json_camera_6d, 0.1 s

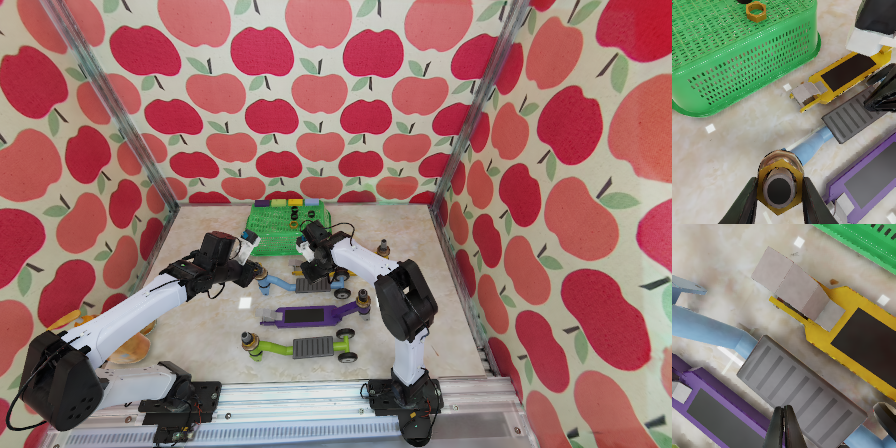R -81 172 901, -36 50 78, 77 -32 56, 0. L -245 131 832, 36 7 93, 87 35 -36, 30. Camera 879, 2 -66 -75
{"right": {"position": [-0.081, 0.172, 0.901], "rotation": [-0.529, -0.803, 0.273, 0.768, -0.317, 0.556], "gripper": 0.000}, "left": {"position": [-0.245, 0.131, 0.832], "rotation": [0.348, -0.935, -0.064, 0.865, 0.347, -0.362], "gripper": 0.030}}

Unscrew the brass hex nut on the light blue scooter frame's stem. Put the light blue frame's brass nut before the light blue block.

{"right": {"position": [-0.081, 0.171, 0.900], "rotation": [-0.526, -0.805, 0.273, 0.770, -0.315, 0.554], "gripper": 0.000}, "left": {"position": [-0.244, 0.128, 0.829], "rotation": [0.345, -0.936, -0.076, 0.864, 0.348, -0.364], "gripper": 0.018}}
